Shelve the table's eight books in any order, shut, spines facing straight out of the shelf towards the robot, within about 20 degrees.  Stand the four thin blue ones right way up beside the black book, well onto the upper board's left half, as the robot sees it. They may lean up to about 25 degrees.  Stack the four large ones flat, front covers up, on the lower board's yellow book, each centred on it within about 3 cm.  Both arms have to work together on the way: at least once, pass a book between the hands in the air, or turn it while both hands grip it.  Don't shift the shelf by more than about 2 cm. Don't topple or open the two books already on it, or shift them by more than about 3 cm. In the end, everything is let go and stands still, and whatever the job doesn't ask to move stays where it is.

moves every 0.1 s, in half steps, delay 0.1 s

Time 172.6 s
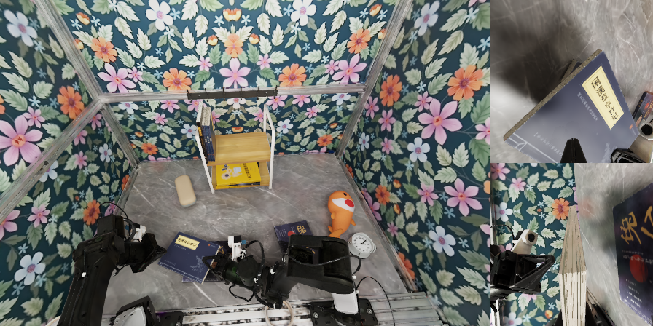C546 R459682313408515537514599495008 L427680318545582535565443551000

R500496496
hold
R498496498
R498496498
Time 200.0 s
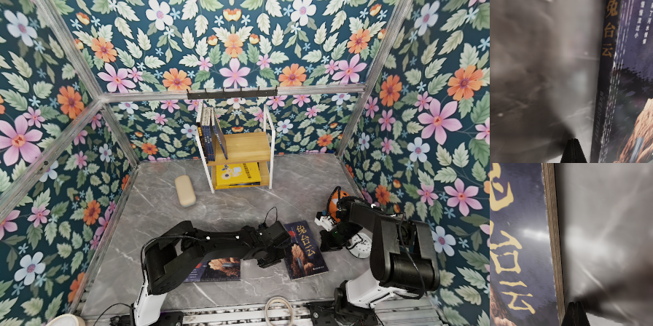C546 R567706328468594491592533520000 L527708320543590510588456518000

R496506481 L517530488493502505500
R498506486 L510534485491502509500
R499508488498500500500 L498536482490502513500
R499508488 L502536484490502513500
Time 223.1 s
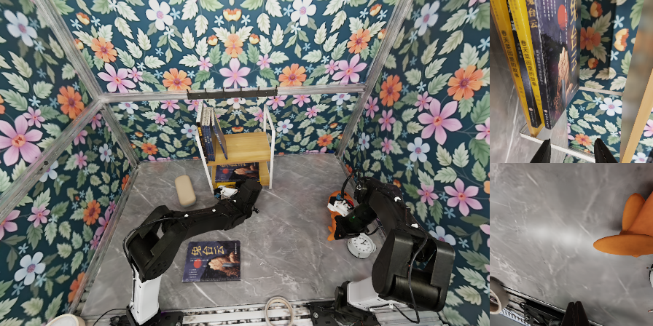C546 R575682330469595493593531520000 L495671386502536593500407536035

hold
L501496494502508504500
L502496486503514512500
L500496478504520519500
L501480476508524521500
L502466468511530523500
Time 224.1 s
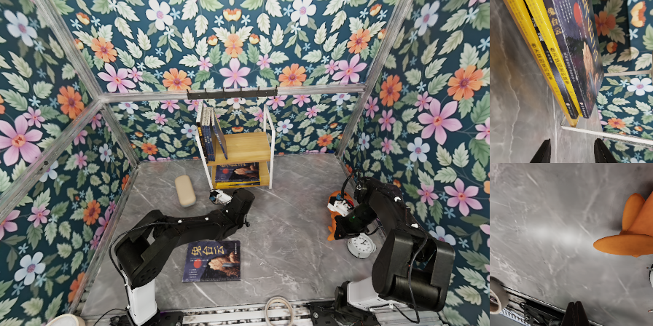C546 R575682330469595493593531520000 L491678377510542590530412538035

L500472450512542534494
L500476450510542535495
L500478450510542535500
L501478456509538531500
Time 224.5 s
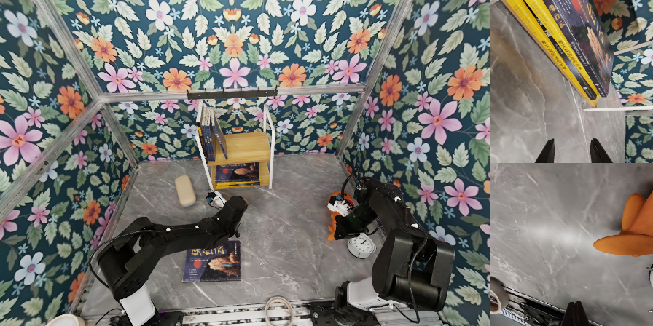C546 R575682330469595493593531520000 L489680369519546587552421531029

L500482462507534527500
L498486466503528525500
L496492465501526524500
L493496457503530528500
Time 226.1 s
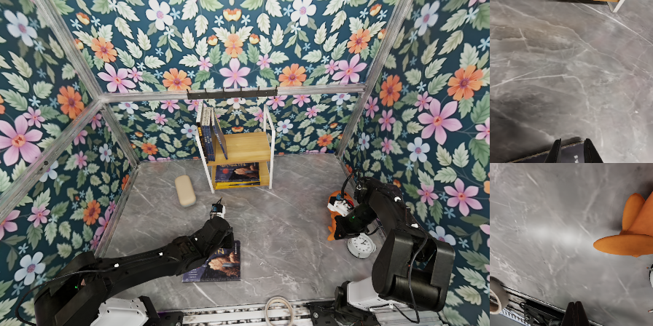C546 R575682330469595493593531520000 L480687341533567567594472482019

R446512514501502508500 L485506458501532530500
R421516519501502510500 L486506464501528526500
R413516524503506512500 L488504466501526522500
R410514526502506514500 L486502464501526522500
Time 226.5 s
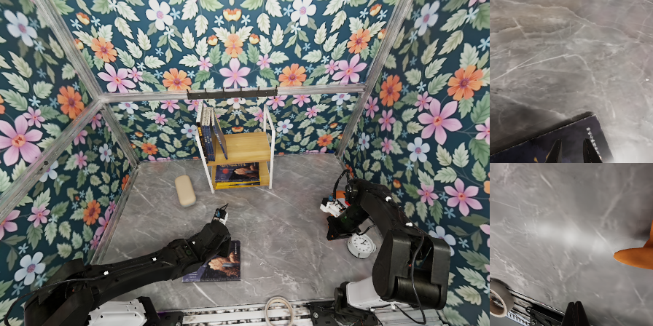C546 R567684330468594491592533522000 L477688334531573561594488467017

R407512524500504514500 L484502462503526525500
R405512523498500514500 L484504460503528527500
R403508525498500514500 L482506462503526527495
R402504527501500512500 L478506465503524528495
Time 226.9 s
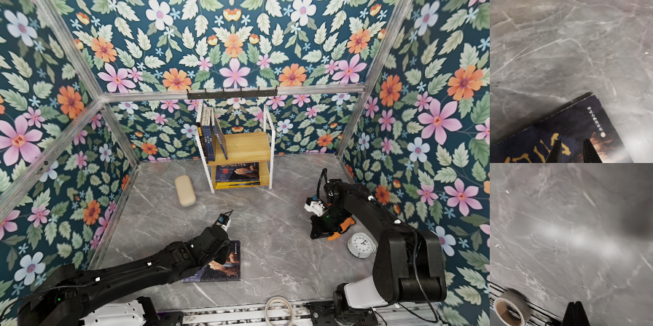C546 R553686332464593489589537524000 L476689329530576557590498455016

R402498533505500513500 L473504469505522529500
R426492532507502513500 L476500477505516523500
R426492534505500513500 L476500479505518523500
R418492535505498513500 L476500477505518525500
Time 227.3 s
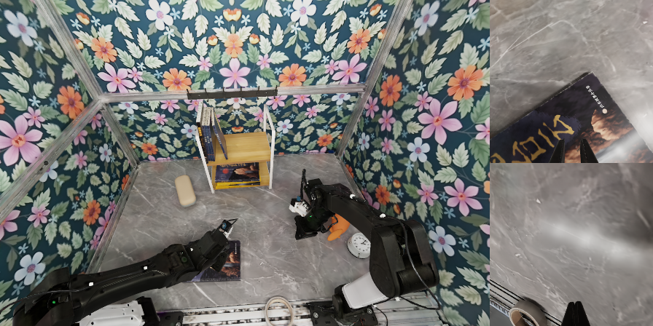C546 R541688333462591486588540526000 L474690324527580554584508446013

R400494533504494515500 L477502471505522527500
R422492529505498513500 L482498480506516521500
R422490527504498515500 L482496480506516521500
R416490529504498515500 L482496480505518523500
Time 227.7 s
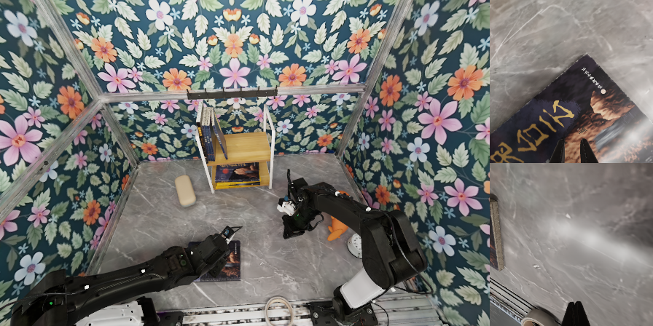C546 R530690334460590483586543529000 L472691320523583551577516439013

R398494527504494515500 L483492474507522523500
R390496526502492516500 L483490474507524525500
R390496526502494516500 L485488476507524525500
R392496528502494516500 L484490478507522525500
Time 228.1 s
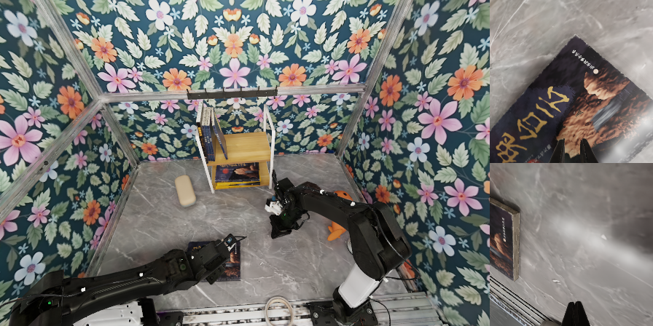C546 R517691335459589480583546532000 L470692316520585549568524430013

R390494526502494516500 L486486478507522525495
R389494524500494516500 L490482479507524523495
R391494522500494516500 L492478481507522523500
R389496522500492516500 L490482479507522523500
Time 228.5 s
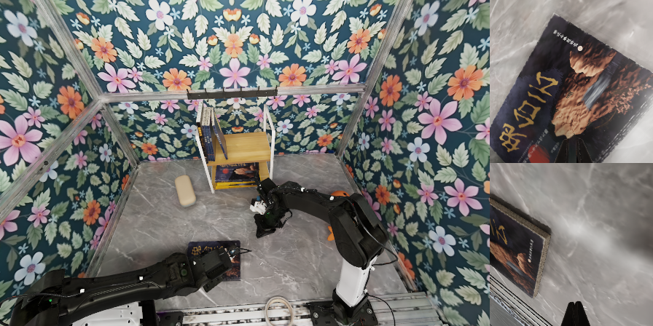C546 R505693336458588477581548534000 L469694311515587546557531424006

R389496520500492516500 L487486476507522525500
R391496518500492516500 L483492476505522527500
R392498514498492516500 L483494476505524529500
R392498510496492514500 L483494476505524529500
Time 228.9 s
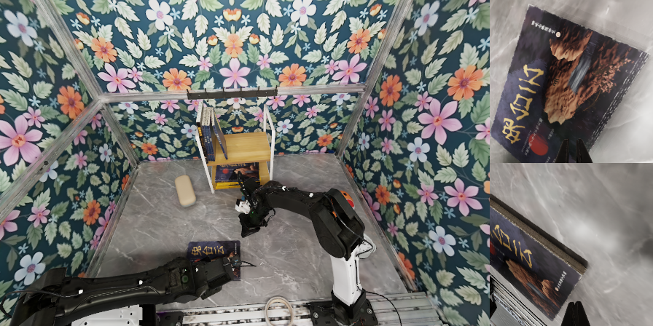C546 R489695338456586473577552538000 L467694306510589545541537417006

R400498509494492513500 L484494478505522527500
R413498506495492511500 L480498480505520527500
R425500504495494507500 L476502479503518525500
R431500504495494506500 L474504479503518527500
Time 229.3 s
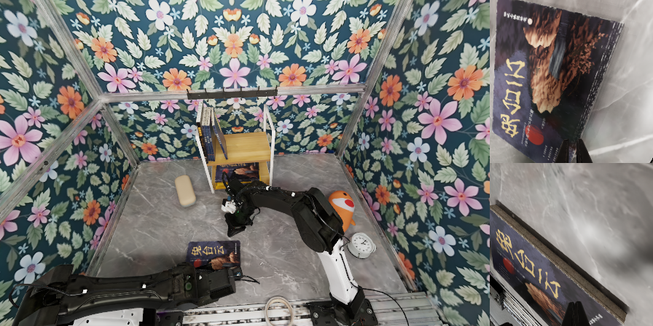C546 R476697339455584470574554540000 L466695301504590543526541413006

R431502502497494506500 L472508477501518526500
R426504510501494510500 L485510476501520522500
R428506514505494513500 L499510478502522516500
R436504517506496515500 L504508484505518511500
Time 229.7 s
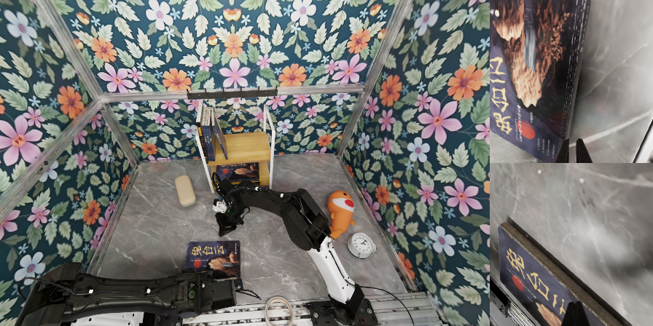C546 R467700341455583469572555542000 L464697296500591542513542410006

R459510507503496510500 L503514494505516509494
R476514501503498508500 L504518502505512507494
R482514498501498508500 L501522506505510507500
R482512498501498508500 L497522508505508507500
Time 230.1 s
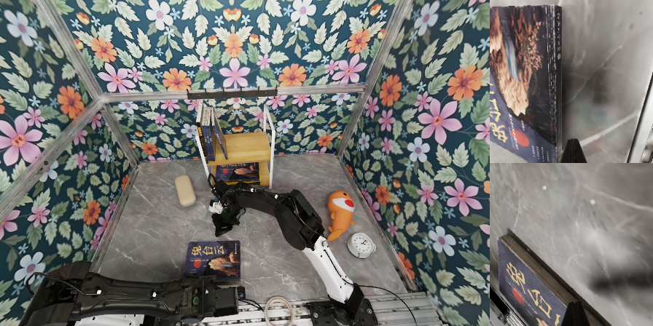C546 R464702342454583469572555542000 L466699294500591542505542409000

R484508498501498508500 L493520511506506505500
R482502500501498508500 L490516513506504503500
R482502498501498508500 L488516513506502503500
R482500498501498508500 L488516515504500504500
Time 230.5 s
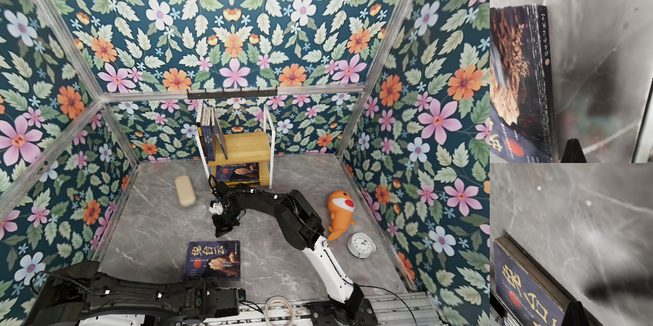C546 R464703342454583469571556543000 L466702294500591542502542409000

R482500498501498506500 L486516515504498504500
R484498498499498506500 L488512513504500504500
R488500497 L489508509
R492500499 L491504507
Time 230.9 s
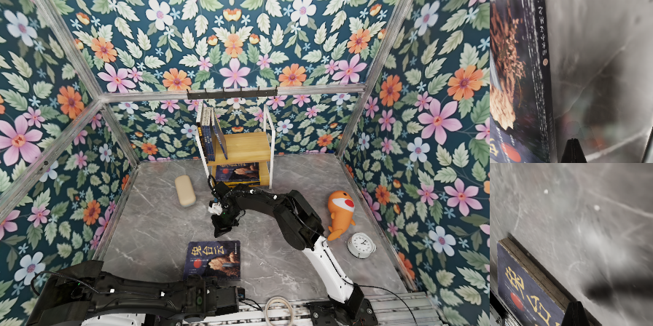C546 R463703341452582469570557543000 L465704295499591542502542409000

R496498502 L489502507
R498498504 L487502507
R498496504 L487502507504500504500
R498498504 L489502505
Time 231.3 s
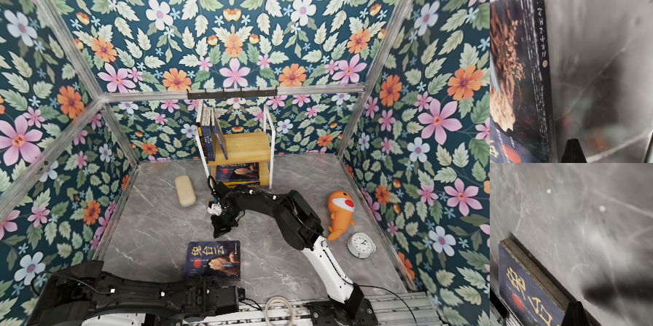C546 R462704341452582468569558543000 L465705296499591542502542409000

R498496504 L493500505
R498494504 L496498504
R500496502
R500498500
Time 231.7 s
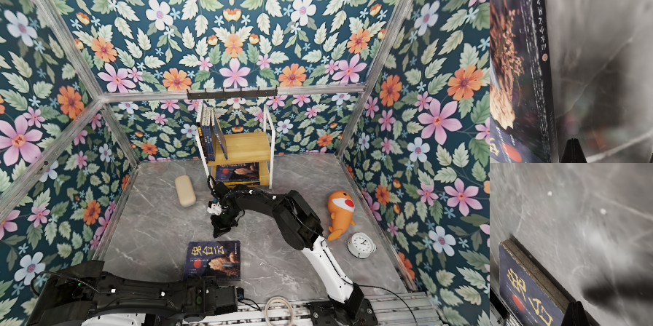C546 R462704341452582468569558543000 L464705296498590543501543410000

hold
hold
R498508502502500500500 L502518496494500497500
R494516503 L505538493490500497500
R496520500 L501540492488500499500
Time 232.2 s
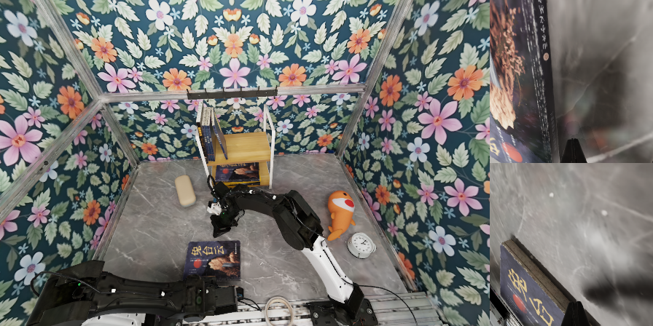C546 R461704341451581469569558543000 L464706297498590543501543410000

R499524494 L501534490486502500500
R513532489501500490500 L500520504494502501500
R526542485500502482500 L496516514498500504500
R530540485500502482500 L495516511
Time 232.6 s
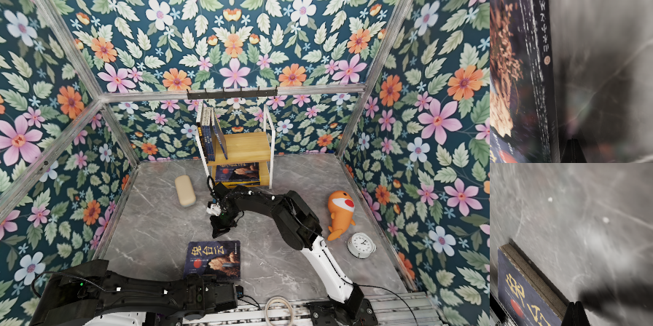C546 R461705341451581469569558544000 L464708299498590544502544410000

R528542487498502484500 L495518507496502504500
R524540487498500486500 L496518504494502503500
R524540487498500486500 L496518504492502503500
R525540489498500486500 L497518506490502503500
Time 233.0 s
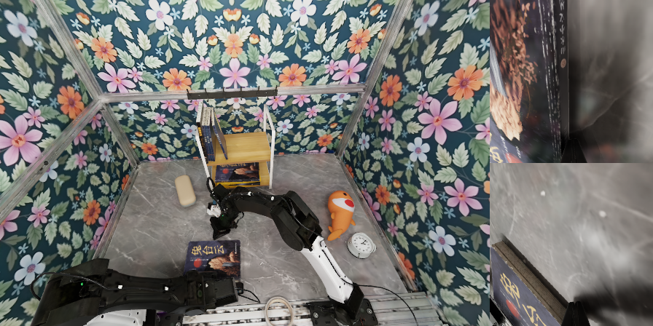C546 R461706341452582469570557544000 L464708301498589545502546411000

R523540489498500486500 L499516508492502503500
R524540487498500486500 L499514508494502501500
R526540487498500486500 L499514506
R526540485496500485500 L501512510
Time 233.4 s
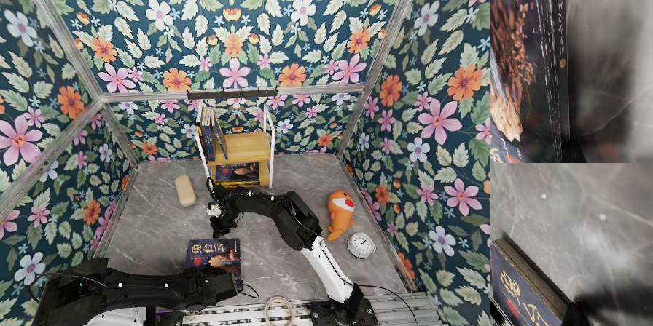C546 R461706341452582470569557544000 L464708303498589545501545411000

R528540483496500483500 L503510512
R528540483496500485500 L502508514
R528540481494500483500 L500504516
R529540479494500483500 L498504516502496500500
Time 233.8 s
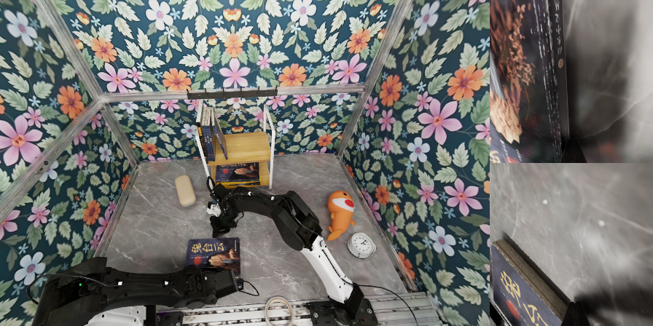C546 R461706342451582471569557544000 L464708304499590543501543410000

R529540477494500483500 L498502516
R529540477492500483500 L498502516
R529540477492500483500 L498504516
R529540477492500483500 L498502514
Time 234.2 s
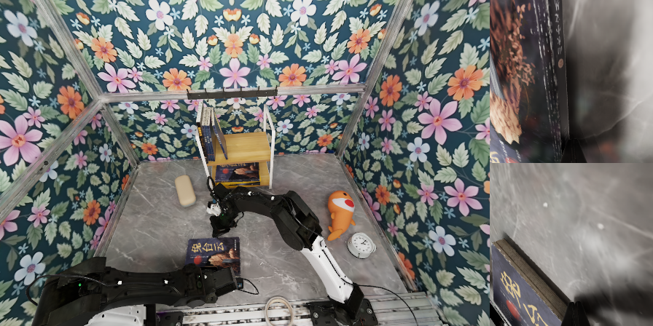C546 R460706342451582471569557544000 L464708304499591542501542409000

R529540475492500483500 L500502514
R529540475492500483500 L500502514
R529540475492500483500 L500502514
R529540475492500483500 L500502514
R529540475492500483500 L500502514
R529540475492500483500 L507484523512494497500
R529540475492500483500 L514468532521492494500
R529540475492500483500 L522450541527492493500
R529540475492500483500 L527432549535490490500
R531540475492498483500 L531430550534492488500
R531540473492498483500 L531432548530492485500
